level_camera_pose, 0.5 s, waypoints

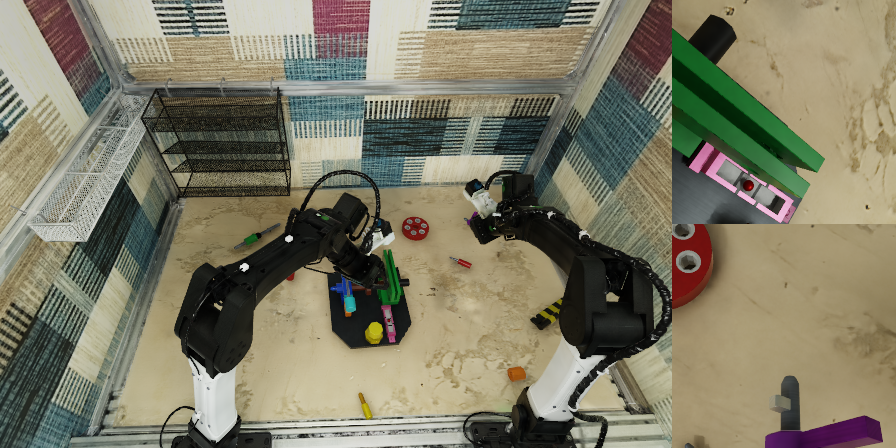R 358 739 631, -14 78 61, 89 -17 42, 16. L 87 714 444, 62 78 -5, 58 -50 -65, 33. Camera 872, -1 76 65, 100 1 0
R589685408486578561589483542016 L522678361562578495558450435033

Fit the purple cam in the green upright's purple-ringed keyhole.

R575682397453567557554471579002 L522679361562579495558450435034
